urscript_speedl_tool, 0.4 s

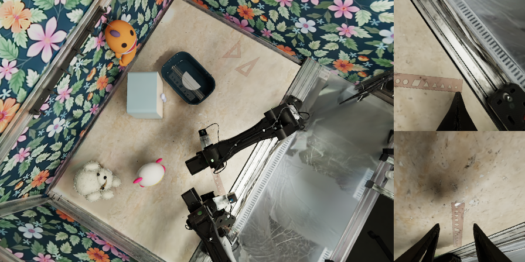R 54 1027 -8, 0 100 -2, 95 0 32, 58. L 101 1037 -184, 53 82 22, 41 -2 -91, 0. Camera 1088, 0 99 10, 100 0 0

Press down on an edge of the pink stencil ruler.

speedl(in_tool([-0.001, -0.001, 0.001, 0.00, 0.00, 0.00]), a=5) # right
rq_move(96) # right
speedl(in_tool([0.000, 0.000, 0.000, 0.00, 0.00, 0.00]), a=5) # left
rq_move(255) # left
